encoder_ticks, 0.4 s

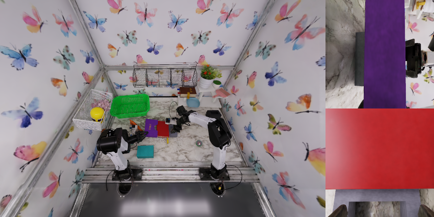R joints 29 115 81 -39 -28 -57, 341 -24 69, 1 55 -83, 100 0 1, 74. L joints 9 104 12 65 66 -61, 279 194 76, 49 -85 -18, 1 -20 98, 30. Camera -124 59 888, 64 0 -77, 0 -100 0
2381,3352,2975,1605,1729,1402,74,2147,3228,2190,2793,2799,1350,30

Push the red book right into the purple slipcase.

2393,3387,2971,1614,1762,1409,75,2147,3226,2190,2790,2798,1350,0
